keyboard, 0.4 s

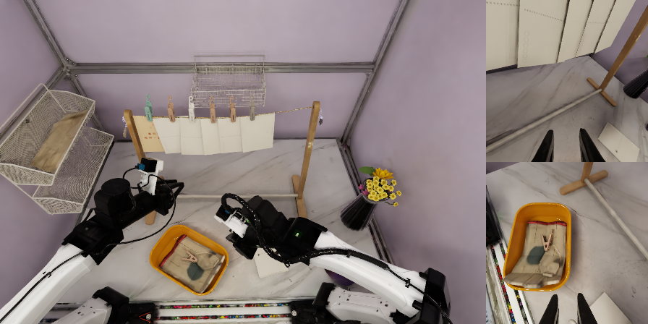R -28 676 285, -63 71 30, 44 1 90, 17. L -187 597 403, 58 32 75, 81 -24 -53, 23. Camera 888, 0 77 63, 100 -1 0

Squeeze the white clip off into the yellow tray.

R> a77 f43 s18 k2 q1 l4 x4 L> a33 r20 w12 i5 q2 j4
